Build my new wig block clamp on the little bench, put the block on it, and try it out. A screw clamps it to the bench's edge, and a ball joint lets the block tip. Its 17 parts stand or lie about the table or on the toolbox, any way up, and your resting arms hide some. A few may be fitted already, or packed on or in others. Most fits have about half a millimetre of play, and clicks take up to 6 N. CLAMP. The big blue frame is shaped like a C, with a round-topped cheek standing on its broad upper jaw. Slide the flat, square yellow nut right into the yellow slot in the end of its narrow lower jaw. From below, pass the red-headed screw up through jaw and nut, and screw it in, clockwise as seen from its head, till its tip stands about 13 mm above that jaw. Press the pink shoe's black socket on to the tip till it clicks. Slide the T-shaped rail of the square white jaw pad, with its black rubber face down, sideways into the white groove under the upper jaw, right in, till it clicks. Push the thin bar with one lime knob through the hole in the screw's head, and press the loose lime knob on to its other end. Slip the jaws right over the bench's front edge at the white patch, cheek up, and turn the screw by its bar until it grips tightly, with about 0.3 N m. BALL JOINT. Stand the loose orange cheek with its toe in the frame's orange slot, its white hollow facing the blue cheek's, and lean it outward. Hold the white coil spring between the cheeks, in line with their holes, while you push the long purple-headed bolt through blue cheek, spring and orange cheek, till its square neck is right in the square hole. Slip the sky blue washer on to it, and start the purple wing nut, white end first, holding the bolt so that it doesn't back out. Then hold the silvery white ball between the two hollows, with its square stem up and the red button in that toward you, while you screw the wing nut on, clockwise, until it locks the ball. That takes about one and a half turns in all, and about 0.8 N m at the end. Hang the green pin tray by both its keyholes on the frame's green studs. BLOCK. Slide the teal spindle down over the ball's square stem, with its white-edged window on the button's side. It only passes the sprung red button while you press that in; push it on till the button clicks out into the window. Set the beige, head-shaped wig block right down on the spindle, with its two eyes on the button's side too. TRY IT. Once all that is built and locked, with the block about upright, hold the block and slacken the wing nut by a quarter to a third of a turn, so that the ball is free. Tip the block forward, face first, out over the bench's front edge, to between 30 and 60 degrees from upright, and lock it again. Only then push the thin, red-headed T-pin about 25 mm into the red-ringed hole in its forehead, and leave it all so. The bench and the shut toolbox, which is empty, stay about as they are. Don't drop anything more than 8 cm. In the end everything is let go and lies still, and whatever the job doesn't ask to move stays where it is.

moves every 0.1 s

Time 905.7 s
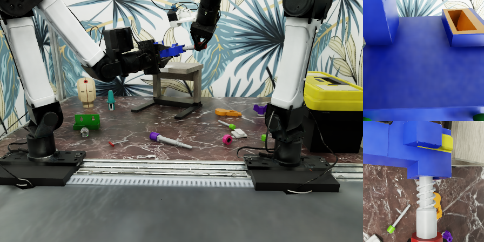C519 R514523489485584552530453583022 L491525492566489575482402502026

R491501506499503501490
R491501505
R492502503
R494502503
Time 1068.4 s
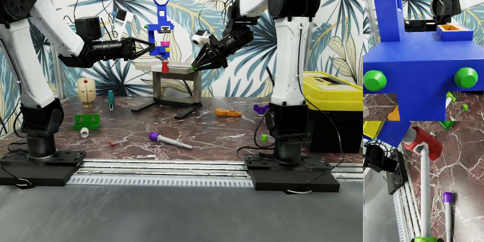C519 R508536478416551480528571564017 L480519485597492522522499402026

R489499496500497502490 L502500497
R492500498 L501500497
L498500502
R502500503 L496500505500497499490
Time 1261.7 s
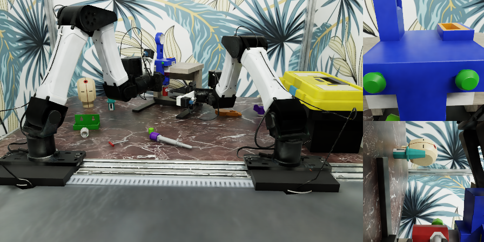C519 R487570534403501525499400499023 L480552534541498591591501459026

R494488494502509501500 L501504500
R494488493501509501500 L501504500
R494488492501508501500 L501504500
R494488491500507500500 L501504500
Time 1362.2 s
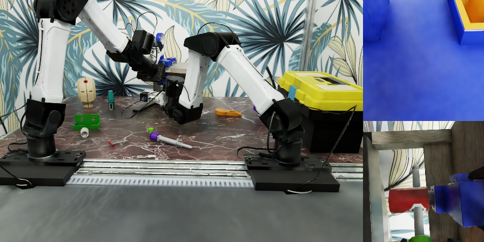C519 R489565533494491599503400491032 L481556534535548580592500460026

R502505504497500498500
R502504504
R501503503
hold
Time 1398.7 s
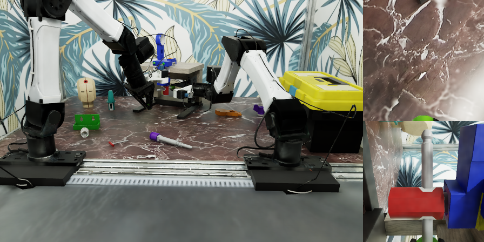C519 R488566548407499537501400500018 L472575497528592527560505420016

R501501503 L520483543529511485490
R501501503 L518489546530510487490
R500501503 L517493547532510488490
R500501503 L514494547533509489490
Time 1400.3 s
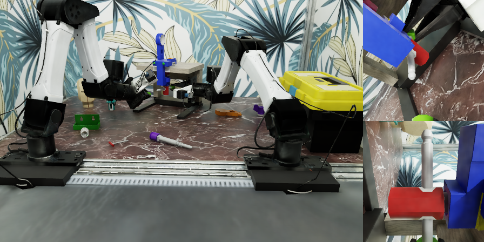C519 R488566548407499537501400500018 L469568524555526580549567444016

R500501503 L506487511514502499490
R501501503 L507490511511501499490
R501501503 L508491512509501498490
R501501503 L508493512508501498490
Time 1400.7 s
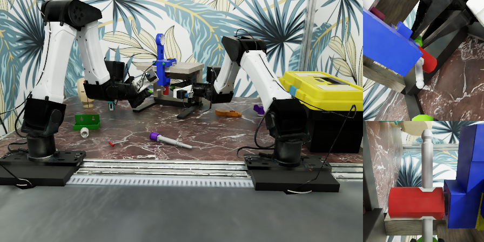C519 R488566548407499537501400500018 L470567527555521581548571448016

R501501503 L508496511507501499490
R501501503 L507496509506500499490
R501501503 L505497506506500499490
R501501503 L504498504505500499490
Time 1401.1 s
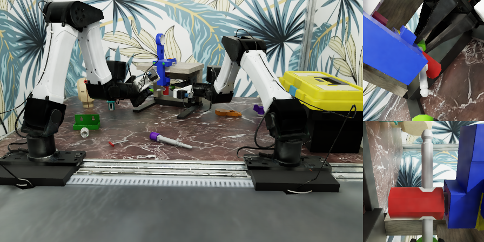C519 R488566548407499537501400500018 L471566529556520581549571449016

R501501503 L503499504505500499490
R500501503 L502498504505500499490
R500501503 L502498504505500499490
R501501503 L502497503505500499490
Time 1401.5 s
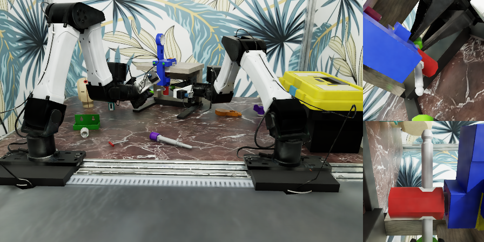C519 R488566548407499537501400500018 L471568529556520581548571449016

R501501503 L502493503505500499490
R501501503 L501491502505500499490
R500501503 L500492502504500499490
R500501503 L500497501
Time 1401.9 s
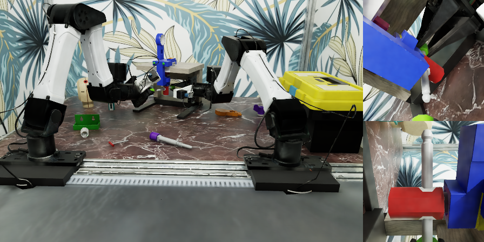C519 R488566548407499537501400500018 L472565530556515581549573452016

R501501503
R501501503 L499502500
R501501503 L499502499
R501501503 L500502499
R501501503 L499502500
R501501503 L499502499
R500501503 L500502499
R500501503 L499502500
R501501503 L499502500
R501501503 L500502499
R501501503 L501503500
R501501503 L503503501
R501501503 L505504501
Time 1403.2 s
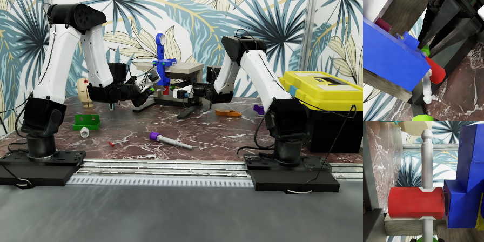C519 R488566548407499537501400500018 L472566530556515581549573453016

R500501503 L507504501
R500501503 L507503503
R501501503 L506502504
R501501503 L504501504
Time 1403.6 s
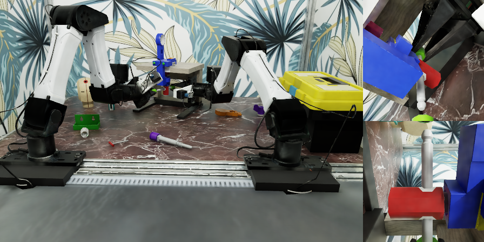C519 R488566548407499537501400500018 L474566530557515581549573452016

R501501503 L503501503
R501501503 L502501501
R501501503 L502501501
R501501503 L502501501
R500501503 L502501501
R501501503
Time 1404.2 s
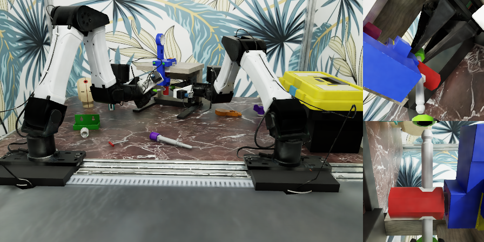C519 R488566548407499537501400500018 L474567531557515581549573452016

R501501503
R500501503
R501501503
R501501503
R500501503
R500501503
R501501503 L501499502
R501501503 L501499503499500500490
R500501503 L502499504
R500501503 L503500503
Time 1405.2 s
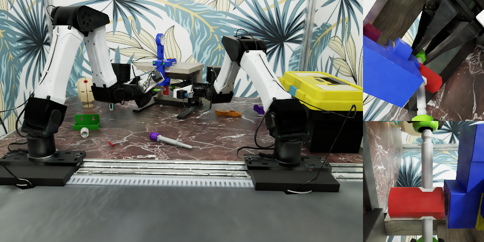C519 R488566548407499537501400500018 L475566532556516581549573452016

R501501503 L503500503
R501501503 L504500504
R500501503 L504501504
R501501503 L504500504
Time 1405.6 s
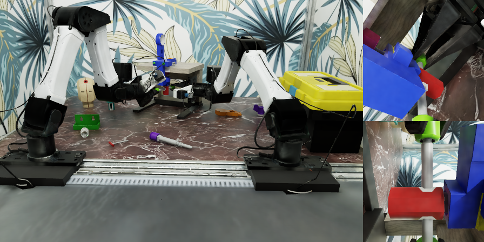C519 R488566548407499537501400500018 L476566533557516581548573452016

R501501503 L503501504
R501501503 L504500505
R501501503 L503500504
R500501502 L502500503
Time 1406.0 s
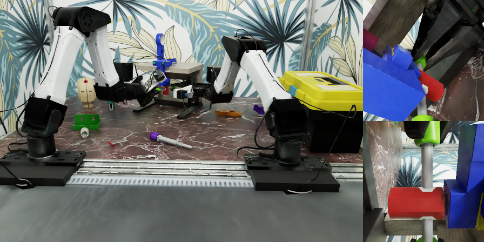C519 R488566548407499537501400500018 L477566534556516581548573452016

R500501502 L502500503
R500501503 L502500503
R501501503 L502500503
R500501503 L502500503
R500501502 L501500502
R501501502 L502500502
R500501502 L501500502
R500501502 L502500502
R500501502 L502500502
R501501503 L501500502
R500501502 L501500502
R500501502 L502500503
R500501502 L502500503
R500501502 L503500504
R500501502 L503500504
R500501502 L503500504
R500501502 L503500504
R500501502 L503500504
R500501502 L502500504
R500501502 L502500503
R500501502 L502500503
R500501502 L502500503
R500501502 L502500503
R501501502 L502500503
R500501502 L502500503
R500501502 L502500503
R500501502 L502500503
R500501502 L502500503
R500501502 L503500504
R500501502 L504500505
R500501502 L504500505
R500501502 L505500506
R500501502 L504499505
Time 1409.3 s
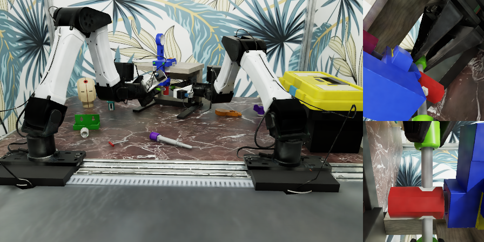C519 R488566548407499537501400499017 L477566534556516581549573452016

R500501502 L504499505
L504500504
L504500504
L504500504
L503499503
L503499503
L503500503
L503500503
L503500503
L503500503
L503500503
L503500503
L503500503
R500500500500500499490 L500499502
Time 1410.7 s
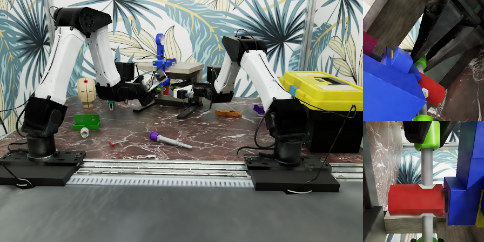C519 R488566548407499538500400499017 L478566535556516581549573452016

R500499499501500500490 L498499501
R500499499501500500514 L498499501500500500514
R500499499501500500509 L498499501500500500512
R500499499501500500507 L498499501500500500510
R499506493498497499500 L497500499
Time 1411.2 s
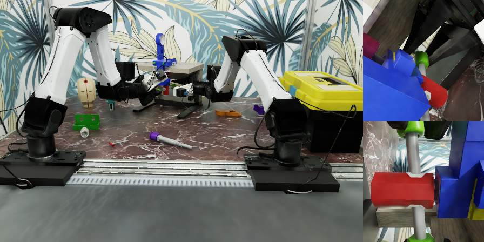C519 R489564551409498541501400497026 L478566535556516581549573452028

R498507491498496499500 L497501498
R498507491498496499500 L498501498
R498507491498496499500 L498501498
R499506492498497499500 L494498490501501500500
R499505494498497499500 L489494483502501499500
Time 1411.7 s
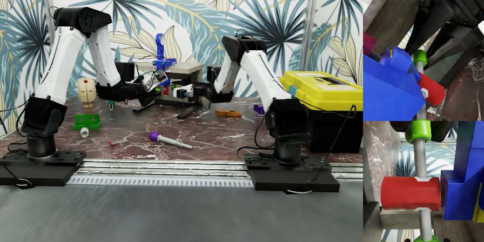C519 R489565549408498540501400498026 L477567534556517581549572451028

R503501495 L482492473502500499500
R506498496501499500500 L479485471502500499500
R509498496 L481483472
R508494498 L488478484504501498500
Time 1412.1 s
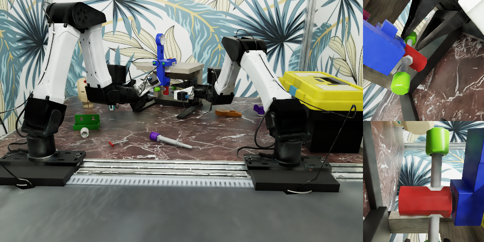C519 R489568547407499538500400500026 L471569525555521581548571449028

R512492497502503500500 L495478494506502498500
R517491496501505499500 L500481498505502498500
R519491496501506499500 L501484499505502498500
R518491498500507499500 L500485499504502499500
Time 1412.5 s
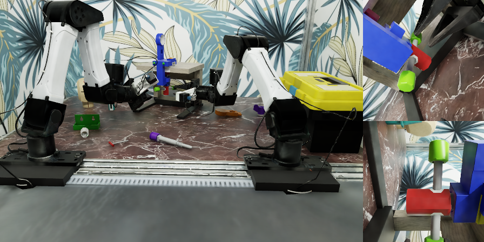C519 R491569543408501539499400501026 L470568524555520581548572450028

R516490500501507499500 L500485499504501499500
R515486501502507500500 L500486499504501499500
R514482503504507500500 L500491499503501499500
R515481504504507500500 L500497499
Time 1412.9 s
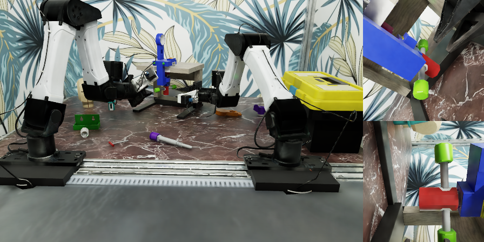C519 R493571541409503541498400504026 L470564524556516581549572452028

R515482503504507500500
R514483504504506500500
R511483506504505500500
R509483507505504500500
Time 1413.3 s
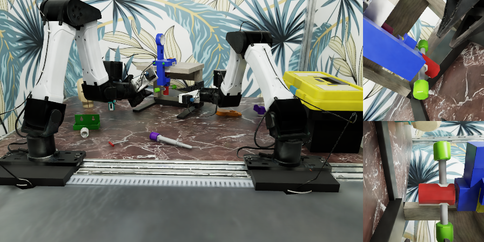C519 R495570540410504544498400505026 L470564524556516581549573452028

R508483507504504500500
R508484507504504500500
R508484507504504501500
R507486507503503501500
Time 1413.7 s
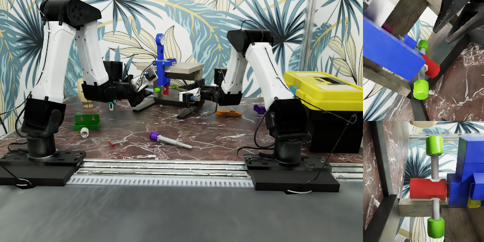C519 R497567541411503546498400502026 L470564524556516581549573452028

R504492504
R501497502
hold
hold
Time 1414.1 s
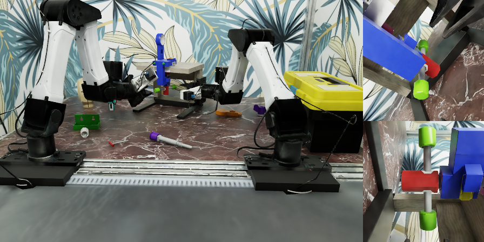C519 R498566542412502547498400501026 L470564524556516581549573452028

hold
R502496490502506500500
R505492480503512501500
R509495469501516500500
R507495466500516499500
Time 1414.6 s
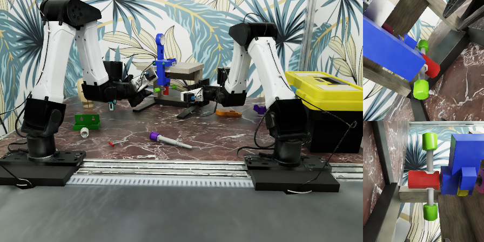C519 R501567535418504557497400503026 L470564524556516581549573452028

R506495464498516497528
R509496464496516495528
R509497470496514494515
R510498470496511494500
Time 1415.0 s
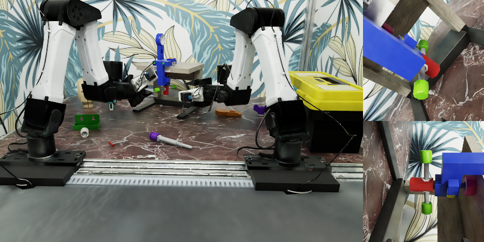C519 R503564523426509566494400508054 L470564524556516581549573452028

R510505467493510493500
R509511466491508492500
R513514471489506492500
R519516478488505493500
